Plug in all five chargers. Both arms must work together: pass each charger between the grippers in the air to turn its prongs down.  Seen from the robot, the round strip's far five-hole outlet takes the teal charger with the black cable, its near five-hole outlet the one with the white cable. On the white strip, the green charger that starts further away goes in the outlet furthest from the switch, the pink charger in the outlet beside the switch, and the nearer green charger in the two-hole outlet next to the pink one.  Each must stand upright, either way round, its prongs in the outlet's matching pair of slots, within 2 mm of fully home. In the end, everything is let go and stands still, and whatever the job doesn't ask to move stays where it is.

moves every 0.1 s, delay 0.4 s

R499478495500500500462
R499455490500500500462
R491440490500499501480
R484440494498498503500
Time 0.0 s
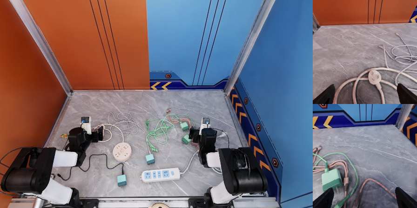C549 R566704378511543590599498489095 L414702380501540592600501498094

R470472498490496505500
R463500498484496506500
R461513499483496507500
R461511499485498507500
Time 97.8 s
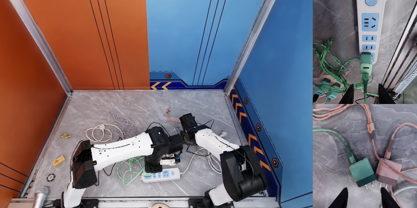C549 R546710361505592538599499489051 L496690318487599501511502401037

R496488509507493503500 L491480502502501496500
R496488508507495503500 L493481503502501496500
R497488508507488502500 L494484503502501496500
R498488508508481502500 L495485503502501496500
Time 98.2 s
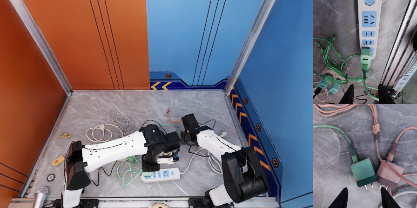C549 R546710361502592539600500497051 L494686317489599502510503401037

R499488509509475502500 L496486503502501496500
R498488509510472503500 L496487503502500496500
R494487509509477503500 L496487503501500497500
R492487509509484503500 L497489503501500497500
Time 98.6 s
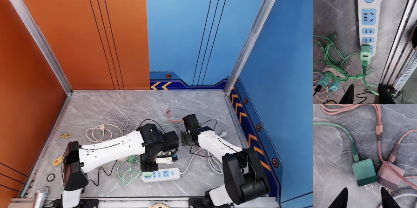C549 R547710361498592540600500505051 L493685317490599502510503401037

R491486510508490503500 L498493502
R493487509507494503500 L501497500
R494487509507496503500 L501499500
R495487509507498503500
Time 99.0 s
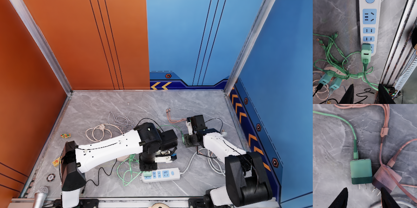C549 R548710361490591540597500524051 L492682318492600503511504401037

R496488508506499503500
R498492506504500502500
R499497503
hold
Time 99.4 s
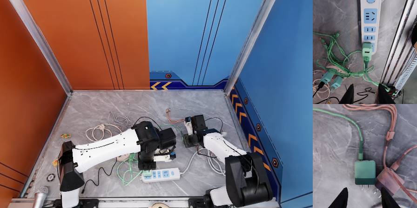C549 R547709362487590542596500529051 L492681318492600503510504401037

hold
hold
hold
R498510509
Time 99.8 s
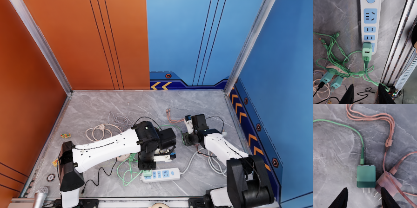C549 R546707363485588545596501529051 L492681318492600503510504401037

R496520517
R496526520
R495526520
R496517517
R496513514
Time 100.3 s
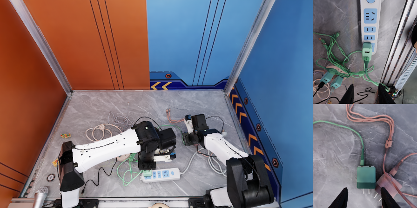C549 R546709365485588545596501529051 L492681318492600503510504401037

R496510509
R495510505
R493511500
R490511496
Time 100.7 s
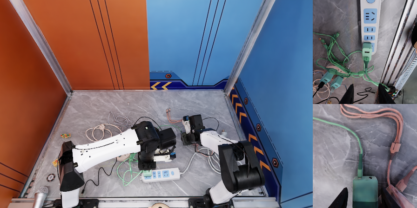C549 R545716369485588545596501529051 L492681318492600503510504401037

R487511493
R487511492498502499500
R488510492498502499500
R489510492498503498500
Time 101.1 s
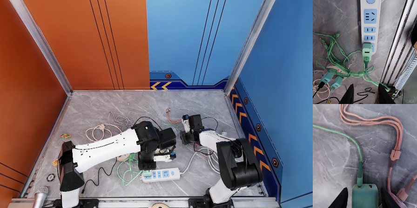C549 R544717371484587547595501530051 L492681318493600503510504401037

R494508494498503498500
R498508496498503498500
R504508495498503498500
R506509494498502498500
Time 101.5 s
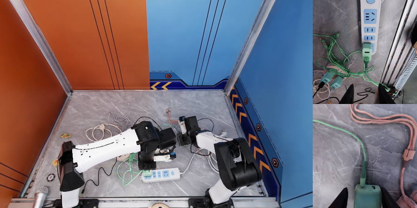C549 R538718369483587547595502531051 L492681318493600503510504401037

R507509491498502498500
R507508491
R506505492
R505503493
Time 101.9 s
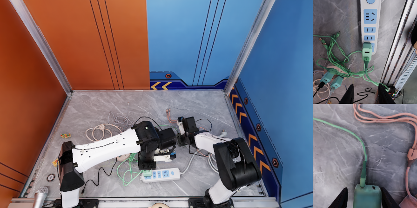C549 R538718368484587546595502530051 L492681318493600503510504401037

R505501494
R505501493
R505501496
R504500498
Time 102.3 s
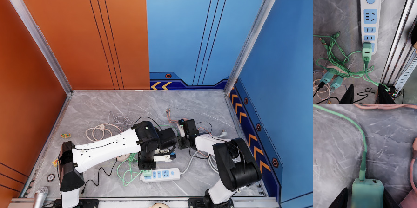C549 R539721365484588544595502530051 L492681318493600503510504401037

R503500500
R503500500
R503500500
R503500500
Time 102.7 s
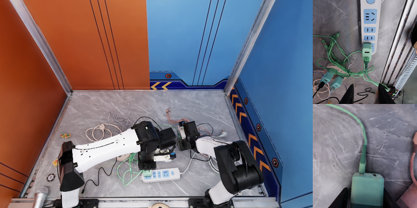C549 R540721363484588545595502530051 L492681318493600503510504401037

R503500500
R503500500
R502500500
hold
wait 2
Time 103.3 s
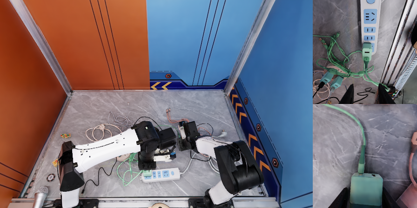C549 R540721363485588545596501529051 L492681318493600503510504401037

hold
R500500500500500501477 L501496506499498496500
R500500500500500501477 L502493512497495493500
R500500500500500501488 L503490518496493490500
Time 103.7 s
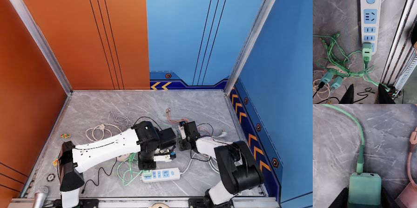C549 R540721363486588545596500529051 L492681318493600503510504401037

R499500499500500501488 L503487520495492487500
R499500499500500500488 L504486519495493486500
L505485517495493486500
R499485500 L507483516495494485500
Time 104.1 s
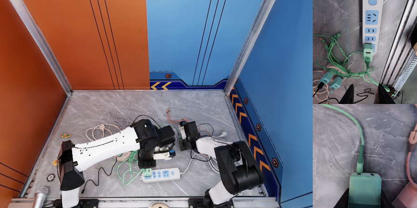C549 R541721363486588546596500529040 L492681321496600500515501401037

R498470499 L508483516495494485500
R498471500 L506487509496496488500
R496462503502497500490 L506487509497496489500
R495461502502495500490 L506487509497496489500
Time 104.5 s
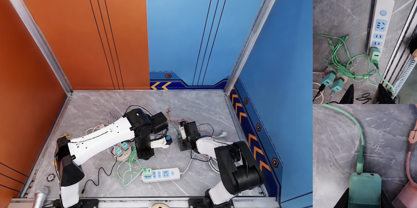C549 R541721363486588546596500528040 L492678328508600495525494403037

R495465499502494499490 L506487509497497489500
R491459500506489499490 L506486513497495488500
R487458498509485498490 L506485513497495487500
R488465498508486498490 L507487510497496489500
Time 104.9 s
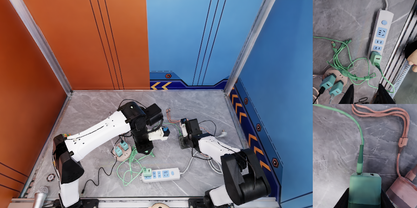C549 R541711363486587547596500528040 L492675332516598491531487406037

R484469499510483498490 L507486512497495488500
R481476499512480498490 L508485514496494486500
R478480498515477498490 L508484517495493485500
R477484497517475498490 L508484520495492485500
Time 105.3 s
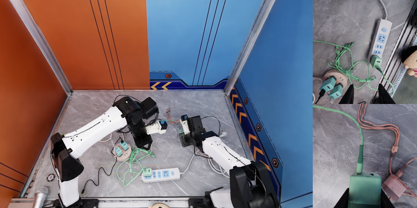C549 R540700362482583553593497535040 L492673337525596489536481409037

R477488497518474498490 L510483519495492484500
R476488498518474498490 L511486518494492484500
R474486500520474499490 L511488519493492485500
R474483500521474499490 L512488520493492485500
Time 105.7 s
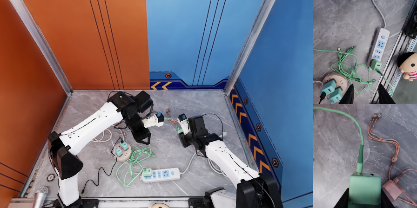C549 R537695361474577559586491550040 L492669342536593488540474412037

R473483500522473500490 L513488521494492484500
R473482499522473500490 L513491521493492485500
R473481499522473500490 L512492522493492485500
R474480498522473500490 L512491523493492485500
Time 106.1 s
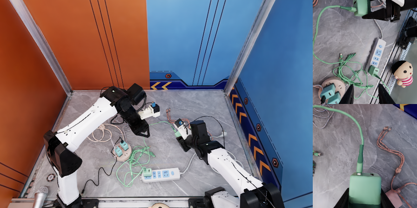C549 R533694359463569562574481564040 L493664348549587489544464418037

R475480498523474500490 L512490523493492484500
R476480497523474500490 L513488523493493483500
R476481496523474500490 L514490521494493484500
R476480496523474500490 L516494520494494485500
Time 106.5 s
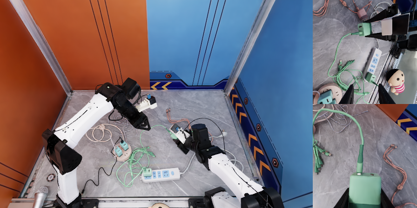C549 R527692357449559563558470576040 L493661354559580489547455425037

R477482495522474500490 L523506511496496488500
R477485495521474499490 L528519504496498491500
R478487494520475499490 L530528497497499494500
R480488493518477500490 L530521494500501494500
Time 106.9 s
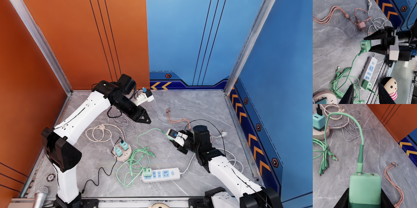C549 R522689356436548560541455579040 L495657360570571492548445431037

R483489493516480500490 L528514495502501494500
R487492495512485500490 L520504499503501494500
R491494496508489500490 L516502500504500495500
R493496498505493501490 L514503500503500496500
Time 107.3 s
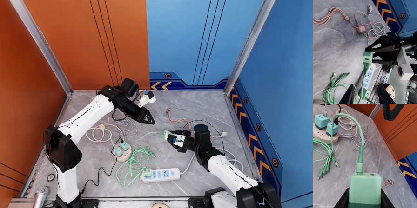C549 R517686355424539553524442578040 L500667360572569490549440437037

R495497499503495501490 L513506497502500497500
R495498499502496501490 L512505497503501497500
R496499499502496500490 L511505498503500497500
R497499499501497500490 L510505498503500497500
